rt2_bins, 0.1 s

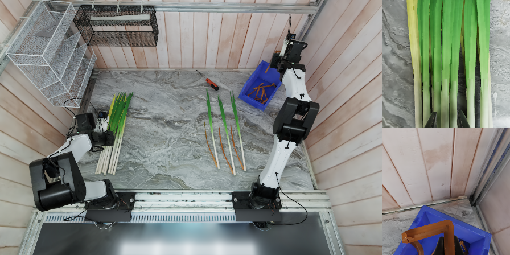R 615 -458 216, 84 -19 -52, -22 -98 1, 4. L 280 358 35, 47 -2 -88, -3 -100 1, 21. Camera -140 -26 895, 48 -1 -88, 0 -100 1

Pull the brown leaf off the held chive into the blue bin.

0 123 131 116 130 139 127 246 129 116 139 129 128 129 199
